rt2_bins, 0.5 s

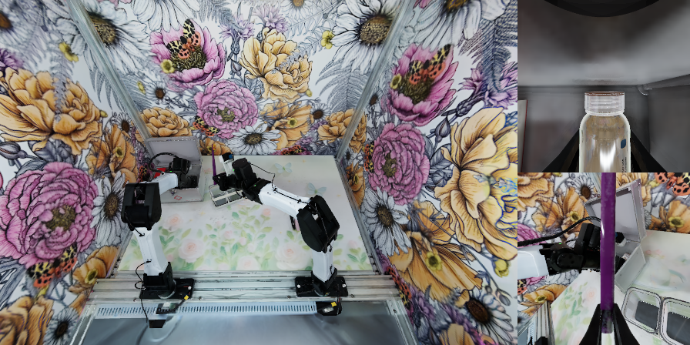R 378 125 246, 45 82 -35, 67 -57 -48, 13. L 500 311 43, 51 1 -86, 4 -100 1, 49. Camera -149 -51 902, 65 -1 -76, -1 -100 0

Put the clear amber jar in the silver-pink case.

0 128 128 128 128 128 128 255 128 128 128 128 128 128 232
